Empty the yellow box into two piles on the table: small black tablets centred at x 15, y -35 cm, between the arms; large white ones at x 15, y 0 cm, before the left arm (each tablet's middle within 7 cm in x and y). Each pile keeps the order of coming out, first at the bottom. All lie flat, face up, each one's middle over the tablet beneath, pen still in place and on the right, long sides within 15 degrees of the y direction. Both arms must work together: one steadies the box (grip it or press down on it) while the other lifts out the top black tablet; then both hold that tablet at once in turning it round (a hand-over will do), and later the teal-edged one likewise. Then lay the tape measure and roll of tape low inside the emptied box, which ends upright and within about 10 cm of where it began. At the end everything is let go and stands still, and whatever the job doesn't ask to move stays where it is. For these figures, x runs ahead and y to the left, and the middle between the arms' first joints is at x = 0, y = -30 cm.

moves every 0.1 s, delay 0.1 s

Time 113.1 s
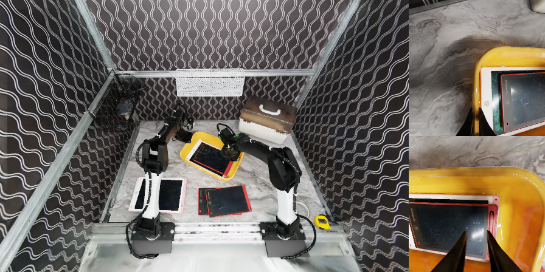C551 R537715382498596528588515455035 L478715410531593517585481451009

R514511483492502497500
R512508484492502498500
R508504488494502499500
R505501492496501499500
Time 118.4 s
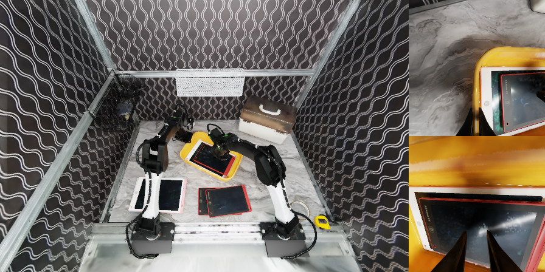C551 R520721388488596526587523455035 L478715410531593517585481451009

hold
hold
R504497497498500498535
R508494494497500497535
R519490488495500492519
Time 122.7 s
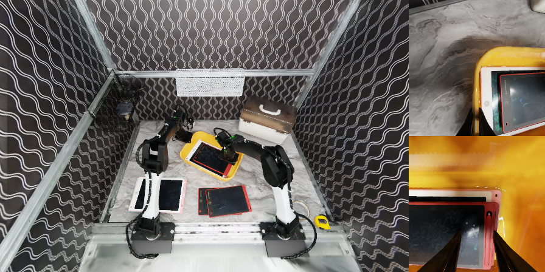C551 R536723380503598519588507453046 L478715410531594517585481451009

R478510506499500504500 L501500499
R467510512500500504500 L503500498499500499493
R461509517500500505500 L505501497
R453508518502499506500 L506501496
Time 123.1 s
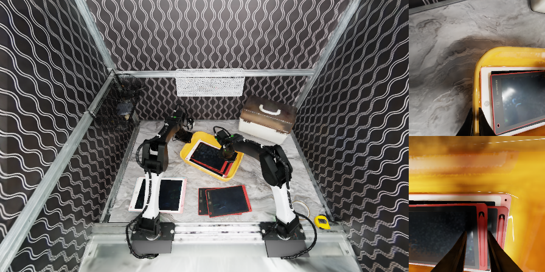C551 R533723384500598522587511453035 L478715410531594517585481451009

R448506518502498508500 L508501495498501499493
R460513507501497511500 L509502493
R471520498501497514500 L511502492498501498493
R473523495502497516500 L512502492498501498493
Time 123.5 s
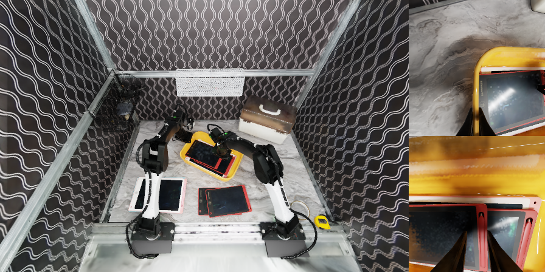C551 R526723389498597524587513453036 L478715410531594517585481451009

R475525492500497515500 L513503491497502498493
R466519498500495517500 L518503487496502497493
R457512505502494519500 L523504484495502497493
R447504510504493522500 L530505479494503496493
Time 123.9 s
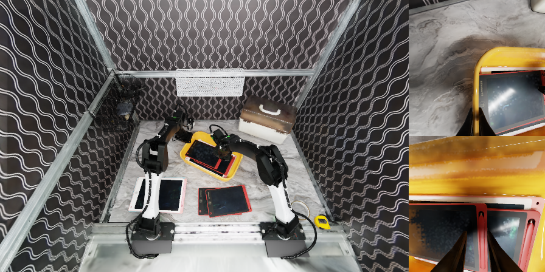C551 R526723388493595529587520454036 L478715410531593518585481451009

R438495515508492525500 L537506475493504495493
R439486516509492523500 L536506475493504495493
R440478518509492522500 L536505475492504494493
R436460525512493522500 L536505475492504494493
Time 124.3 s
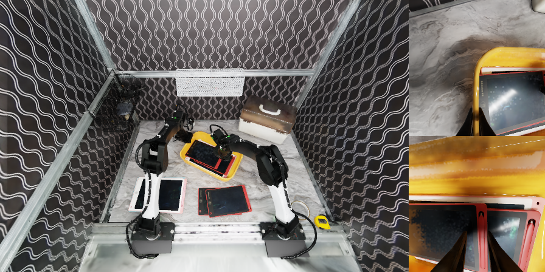C551 R526723388493595529586520454036 L478715410529594519586483451009

R433442531515493522500 L536505475491504493493
R429426538522494526500 L536505475491504493493
R426411546530495530500 L536505474491506493493
R425409546537496535500 L536505474491506493493
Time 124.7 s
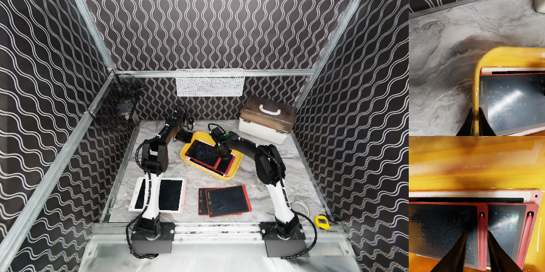C551 R525721388495597524587516454036 L478715411528594520587484452009

R424404545542497539500 L536505474491506492493
R427401542545498541500 L536505474491506492493
R428399539546498543500 L536505474491506492493
R433403535544498542500 L534505475492506493493
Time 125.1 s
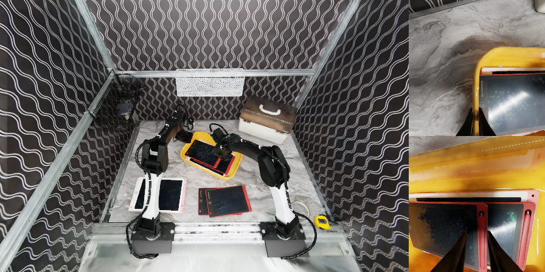C551 R525718388491594534585525454036 L477715411528594520587484453009

R437408531542499541500 L532505477492506493493
R439412528540499541500 L530504478492506493493
R442415524538498540500 L529504479492506493493
R447420519534496542500 L525503482493505494493
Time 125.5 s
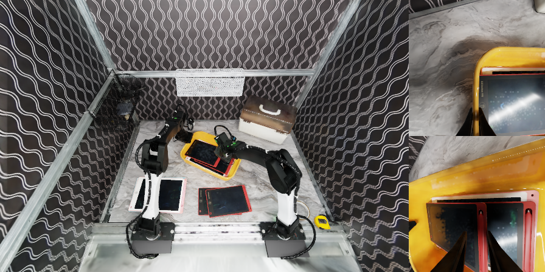C551 R525715388483585550580541456036 L477715411528594521587484453009

R452425514531494543500 L521503485494505494493
R455430510525491543500 L517502488494505495493
R458436508518487542500 L512501491495504495493
R456439510513483542500 L507500495496503496493
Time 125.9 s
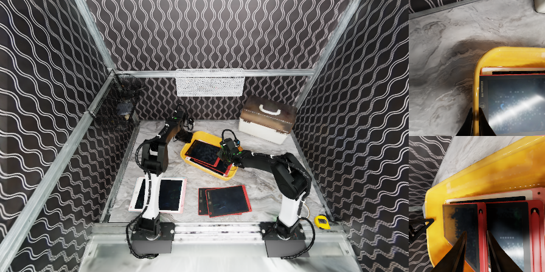C551 R525714387471573561569560460036 L477715411528594520587484453009

R453441512511479542500 L502500498497503497493
R455450517511480539500 L502499499497503497493
R458460522511482535500 L502499498497503496493
R461463519512485528500 L506499496497503496493
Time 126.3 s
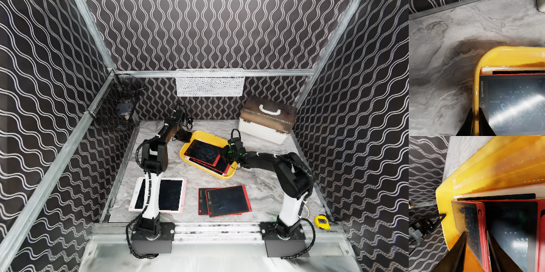C551 R524714389451566556555574462036 L475715412527594520587485453009

R464461514513488522500 L511499494497504496493
R466452512516490519500 L514499493497505496493
R466448512517491517500 L515499493497505496493
R466448512517491517500 L515499493498505496493
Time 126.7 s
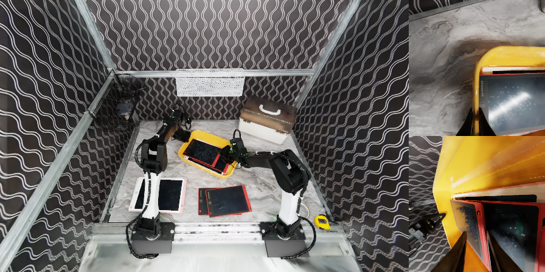C551 R524717390444564553551577461036 L474715412527594520588485454009

R466448512517491516500 L515499493498504495493
R466448512516491516500 L515499493497504495493
R466448512516491516500 L515500493497505495493
R472465508515489506500 L517501491496503494493
R477482505514487495500 L518502489495502493493
R477484505510487490500 L517502490495502493493
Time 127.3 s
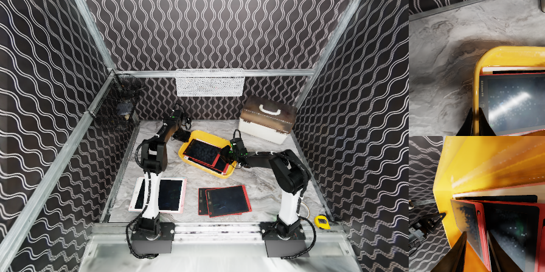C551 R523717390444564553552577462036 L474715412527594520588485454009

R477487507504489487500 L515502491496502494493
R477487508498492484500 L515502491496502494493
R477486509496493482500 L515502491496502494493
R477487509495494480500 L514502491496502494493
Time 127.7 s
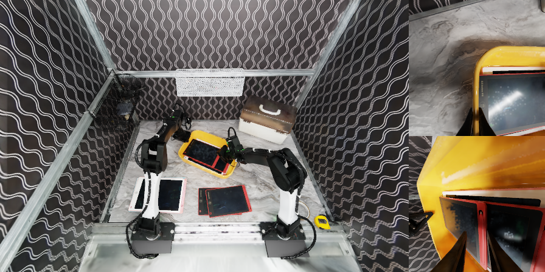C551 R523720390453576545568564463036 L474715412527594520588485454009

R478488509494495480500 L514502492496502494493
R481494506494496481500 L514502492496502494493
R484501503494496483500 L513502492496502494493
R485507501495496486500 L513502493496501494493
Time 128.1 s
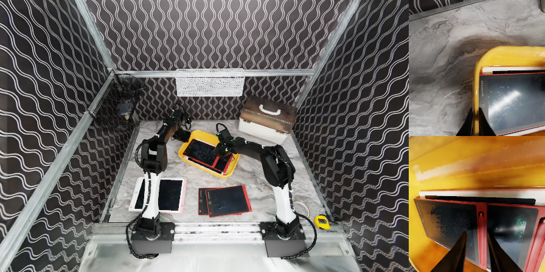C551 R522722390474591532582539457035 L474715412527594520588485454009

R485513499495496487500 L512501493496501494493
R484519497496496493500 L513502492496502494493
R483525495496496497500 L515502491496502494493
R483524496497497501500 L515502491496502494493
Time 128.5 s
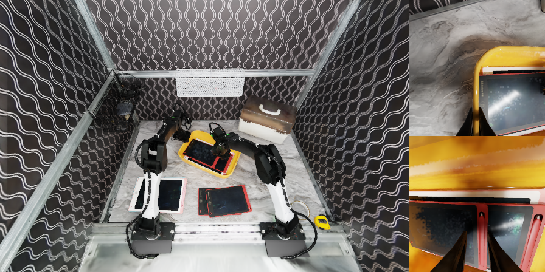C551 R522723391486595526586525456035 L474715412527594520588485454009

R483523496497497501500 L514502492496502494493
R483523496498497501500 L514502492496502494493
R483523496498497501500 L514502492496502494493
R483523496498497502500 L514502492496502494493
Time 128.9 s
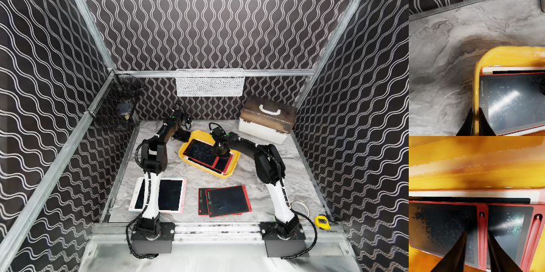C551 R522723391487596526587524456035 L474715412527594520588485454009

R483523496498497502500 L514502492496502494493
R483523496498497502500 L514502492496502494493
R483523496498497502500 L514502492496502494493
R478524497498496504500 L516502490496502494493
R474526497498495506500 L519502489495502493493
R462516504503494511500 L525504484494503493493
R450507511507493515500 L532505480493503492493
R446501513509492517500 L535505477493503491493
R443496515510492518500 L539505475492504491493
R442481519512492517500 L538505475491504491493
R441466523513493516500 L538505475490504491493
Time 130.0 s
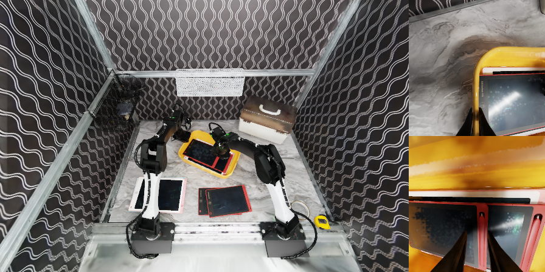C551 R522723391487596526587524456035 L474715412527594522588486454009

R436447530517493517500 L538505475490504491493
R431428538522494519500 L538505475491504491493
R427416541530494525500 L538505475491504491493
R423409545537495532500 L538505475491504491493
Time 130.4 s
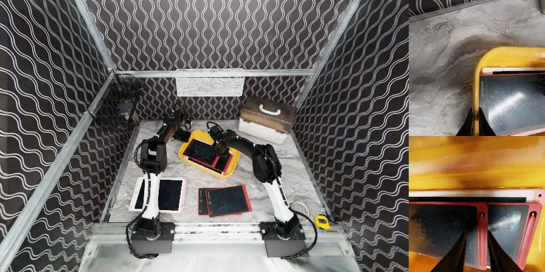C551 R522721391493597523588517456036 L474715412527594522588485455009

R423412541540495537500 L538505475490506491493
R424407539543495541500 L538505475490506491493
R426403536544496543500 L537505475491506491493
R429402533543497543500 L537505476491506491493
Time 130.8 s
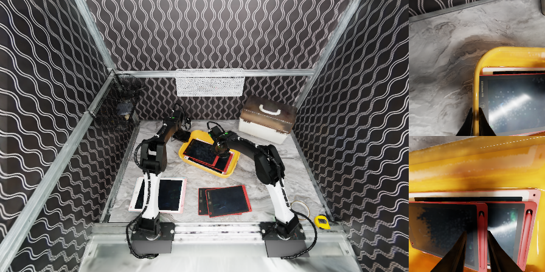C551 R522719391490594532587523457036 L474715413527594522588486456009

R433406530541497542500 L535505477491506492493
R437410526539498541500 L533505478491505492493
R440414522537497540500 L531504480492505492493
R443416519535497540500 L529504481492505492493
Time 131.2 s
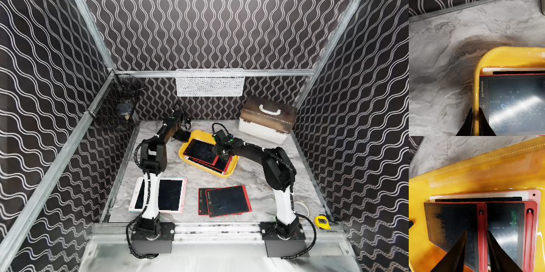C551 R522716391482586547582540459036 L474715413527594522588486456009

R448422514531495541500 L525503483492505493493
R454427509527494542500 L522503486493505493493
R456433507521490541500 L517502489494504494493
R459439505514487540500 L512501492495504495493
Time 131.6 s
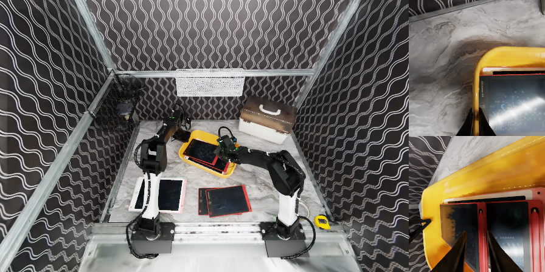C551 R522714391471575560573558462036 L474715412527594522588485456009

R457442509511482540500 L507500495496503495493
R456443511509480540500 L503499498497502496493
R460452516509481537500 L502499499497502496493
R468468519508484531500 L502499499497502496493
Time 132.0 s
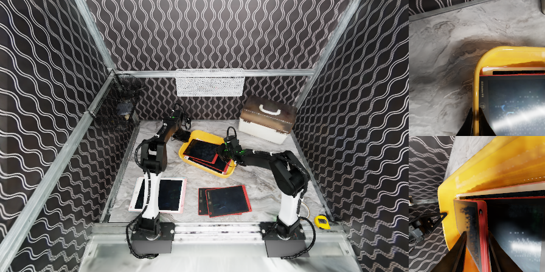C551 R518711391448564556557575467035 L474715412527594521588485455009

R476481513506489521500 L502499499498502496493
R485486510505493513500 L502499499498501496493
R486478506506495510500 L501499499498501496493
R486473506508496509500 L501499499498501496493
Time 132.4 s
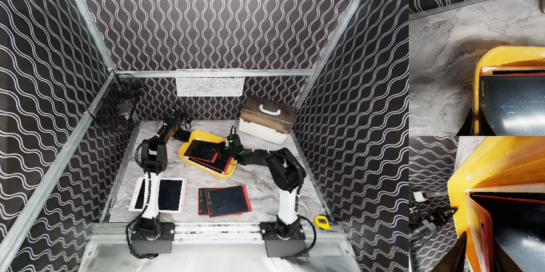C551 R514711394434555551547583471035 L474715412527594520588485455009

R488475506507497507500 L501499499498501496493
R490477506507498506500 L501499499499501496493
R491480506506499505500 L501499499499501497493
R493483505505499504500
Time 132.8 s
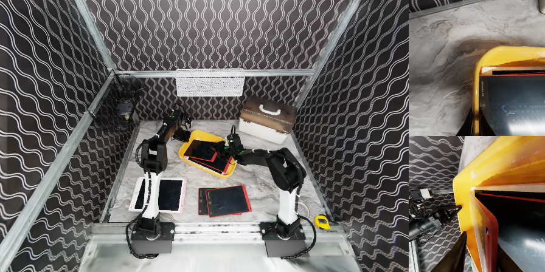C551 R512708394431551551544586474035 L474715412528594519587483454009

R496486505504500503500
R498490504
R498492503
R499496501
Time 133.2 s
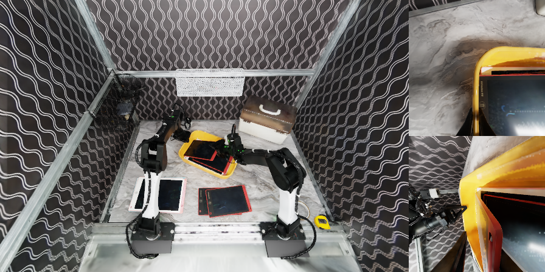C551 R511705395429547553541588478035 L474715412530593518587481454009

R500498501
hold
hold
R501498500500500500465 L500500500
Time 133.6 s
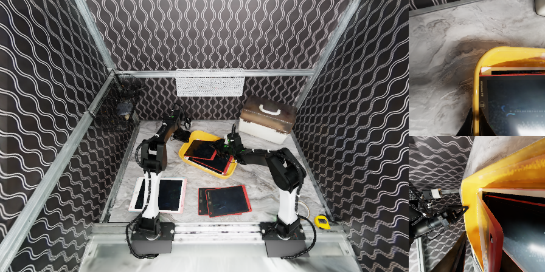C551 R511705396429546553541589478035 L474715412531593518587481454009

R500497500500500500465 L501500500
R501491499502499503486
R502484498504499506500
R511474491506498510500
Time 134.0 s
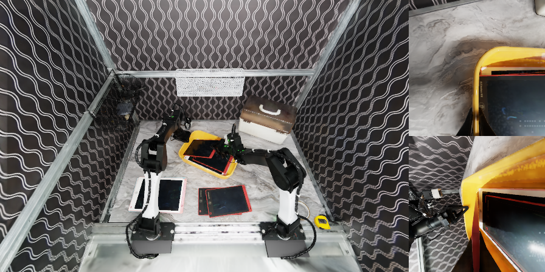C551 R511705396429546553541589478005 L474715412531593518586480454009

R520466484507497514500
R534458475507496515496
R542451473507496515496
R540453461506491512496
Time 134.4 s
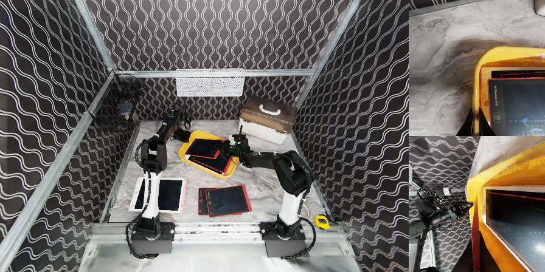C551 R519698391424537554532593480005 L475715412531593518586480454009

R533459450504487509496
R524475432502480505496
R518492418499474502496
R517507408496471499496
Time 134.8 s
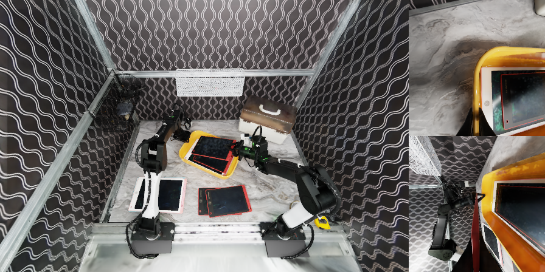C551 R531683378417526549524597489005 L475715412531593518586480454009

R518515404493470497496
R519516405493471497496
R518515406493472498496
R517514415494475499496
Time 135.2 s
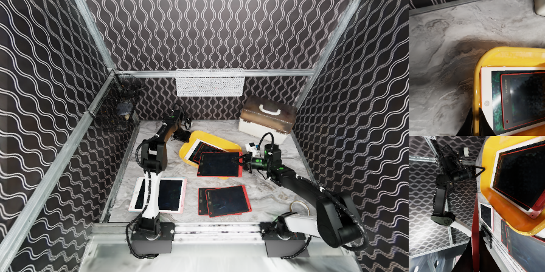C551 R537681354408527529527596496005 L475715412531593518586480454009

R515514423495478499496
R513519442497483499496
R510525456499487499496
R508540472499492499496
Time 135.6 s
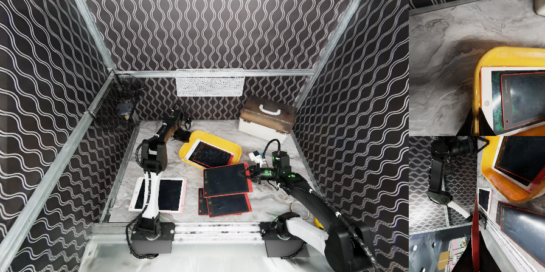C551 R542681337405528515529595506005 L475715412531593518586480454009

R506550483499496499496
R505553488499498499496
R504550493
R503541495500499501496
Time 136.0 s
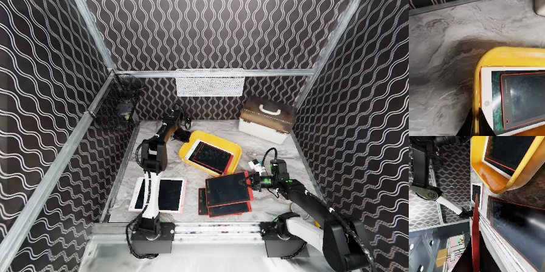C551 R544695332406532512532595504005 L475715412531593518586480454009

R502535495
R501529494500498502496
R501527493499498501496
R501523490497498501496
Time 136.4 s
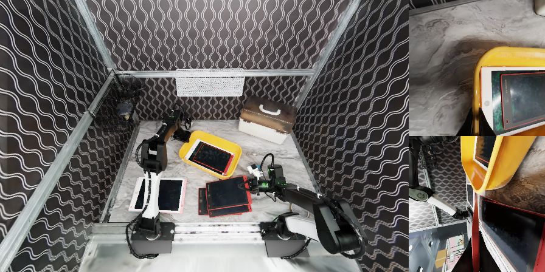C551 R545706332406532512533594504005 L475715412531593518586480454009

R501520487495498501496
R501514487495499501496
R501510488495499501496
R501508488496499501496
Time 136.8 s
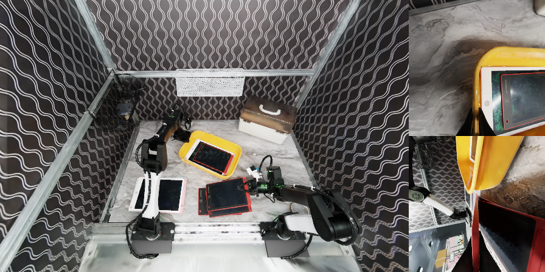C551 R545710332406533512533594503005 L475715412531593518586480454009

R501508488495499501496
R501508487494499501496
R501509487493499501496
R501507489494499501496
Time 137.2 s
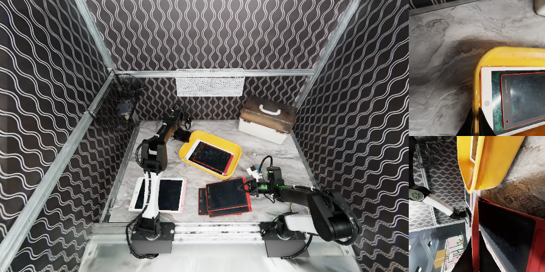C551 R545711331406532512533594504005 L475715412531593518586480454009

R501505492496499501496
R501504494497499501496
R501503495497499500496
R500502497
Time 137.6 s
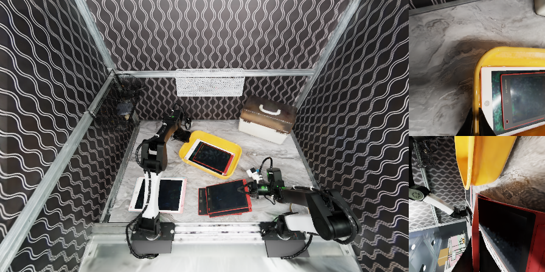C551 R545711330406531510532595501005 L475715412531593518586480454009

R500502498
R500502498
hold
hold
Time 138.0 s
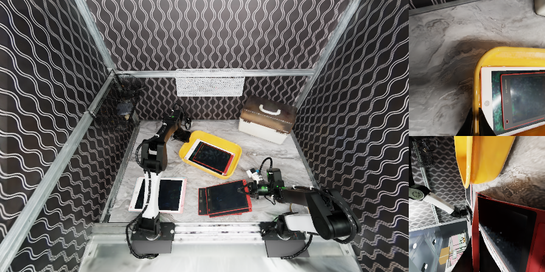C551 R545712329405531509531595501005 L475715412531593518586480454009

hold
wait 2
R501501501
R501501502
R501501501
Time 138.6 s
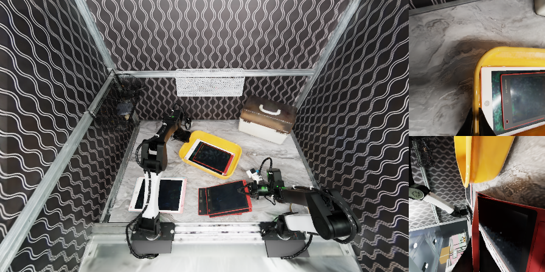C551 R545712329405531509531595501005 L475715412531593518586480454009

hold
hold
hold
hold
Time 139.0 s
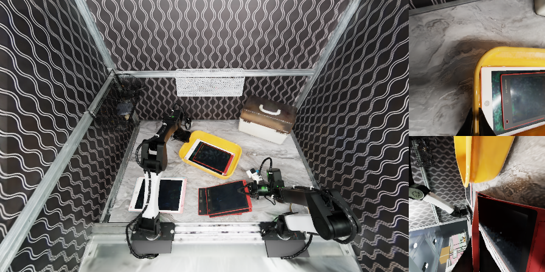C551 R545712329405531509531595500005 L475715412531593518586480454009

R501502501500501499540
R501503500499501499540
R501502500500500498540
R501500499500499497528
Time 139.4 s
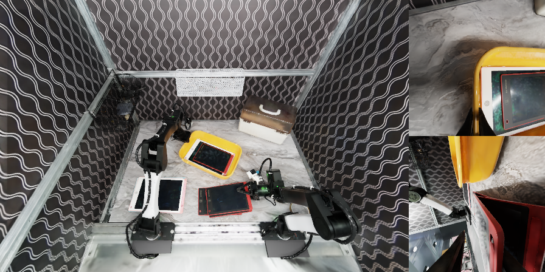C551 R545713328407535509534594496046 L475715412531593518586480454009

R504499501500498492521
R507496505501498488508
R512496507500498481500
R516501504497498475500
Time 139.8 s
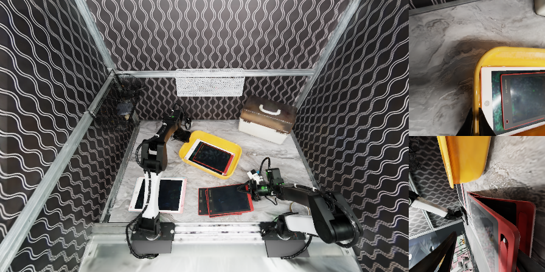C551 R547715329411545508544589493070 L475715412531593518586480454009

R523504498494498471500
R528506494493498470500
R528494490493497472500
R527481489494497475500
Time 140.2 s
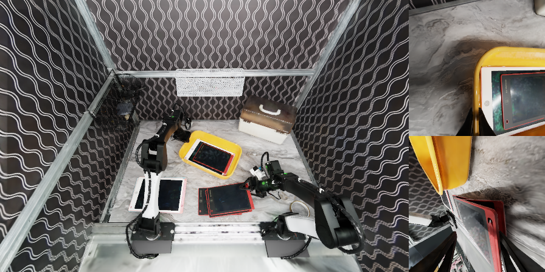C551 R554715331428569505568572489070 L475715412531593518586480454009

R520462504495500479500
R514451516496502481500
R499457540497507480500
R487469556497512477500
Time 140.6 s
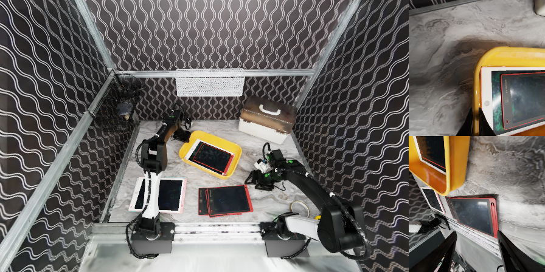C551 R560702335445584504583555488070 L475715412531593518586480454009

R473488566499516473500
R467497572503519470500
R461499574509521471500
R459498575513521473500
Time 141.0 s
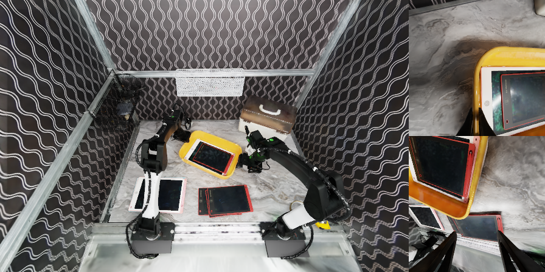C551 R549697355471595506594530482070 L475715412531593518586480454009

R460501571515521479500
R462505566515520483500
R475520551509518489500
R485532540503516493500
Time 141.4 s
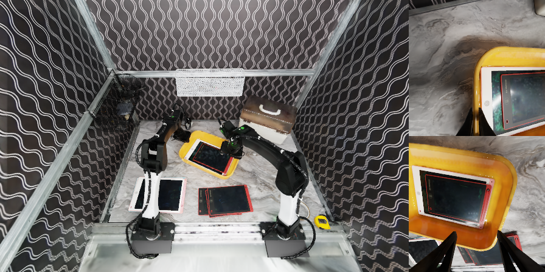C551 R533698376494598521595513471070 L475715412531593518586480454009

R498543527498514497500
R502546523496512499500
R508542518498510501500
R511538516500508502500
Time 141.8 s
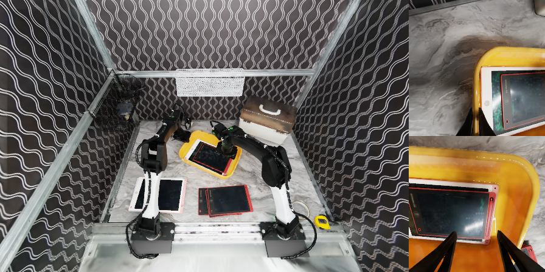C551 R533711381503599517592503461070 L475715412531593518586480454009

R510530509501506502500
R508524502500504501500
R502515503501503502500
R498508506502502503500
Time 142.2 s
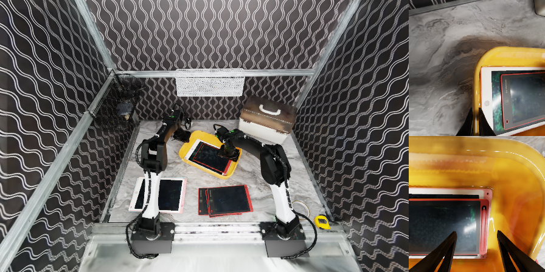C551 R537719381506599513590500457070 L475715412531593518586480454009

R497504508503502503500
R497503508503502503500
R497504507502502503500
R498504507502502503500
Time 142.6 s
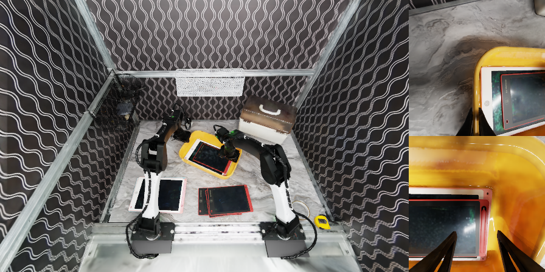C551 R537720382506599514590501457070 L475715412531593518586480454009

R498503505502502502500
R498503503
R498502501
R498502500
